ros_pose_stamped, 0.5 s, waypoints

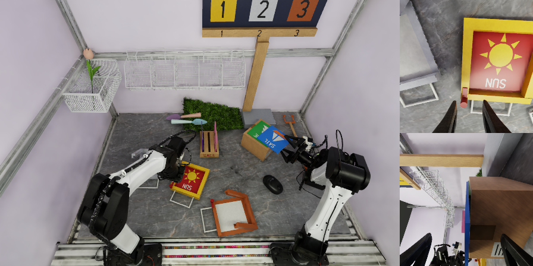R 444 -346 107, 76 65 0, 0 0 -100, 91. L 288 173 82, 18 -2 -98, -32 -95 -3, 33. Camera -117 64 877, 63 -1 -77, -1 -100 0
right_pose: {position: {x: 0.4443, y: -0.3457, z: 0.1069}, orientation: {x: -0.642, y: 0.297, z: -0.298, w: 0.641}}
right_gripper: {position: 0.0912}
left_pose: {position: {x: 0.2878, y: 0.1730, z: 0.0825}, orientation: {x: -0.983, y: 0.161, z: -0.091, w: 0.003}}
left_gripper: {position: 0.0330}

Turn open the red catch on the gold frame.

right_pose: {position: {x: 0.4442, y: -0.3456, z: 0.1068}, orientation: {x: -0.642, y: 0.297, z: -0.298, w: 0.641}}
right_gripper: {position: 0.0909}
left_pose: {position: {x: 0.2685, y: 0.1870, z: 0.0815}, orientation: {x: -0.983, y: 0.184, z: -0.012, w: 0.000}}
left_gripper: {position: 0.0344}
